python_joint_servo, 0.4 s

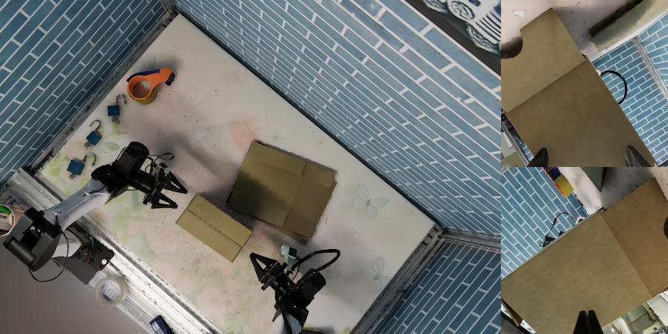R joints 0 104 47 -6 -81 62, 317 -143 110, 8 99 -14, -58 -7 -81, 0. L joints -1 94 44 -7 66 -93, 314 144 115, 19 -92 -34, 87 0 50, 59. Camera 445 -27 1355, 6 5 -100, 62 -79 0
right.servo_j([-0.006, 1.819, 0.826, -0.105, -1.412, 1.091])
right.gripper.move(0.000)
left.servo_j([-0.017, 1.634, 0.768, -0.129, 1.158, -1.625])
left.gripper.move(0.059)

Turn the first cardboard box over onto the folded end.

right.servo_j([0.060, 1.779, 0.730, 0.360, -1.339, 1.464])
left.servo_j([-0.091, 1.611, 0.713, 0.052, 1.086, -1.776])
left.gripper.move(0.060)
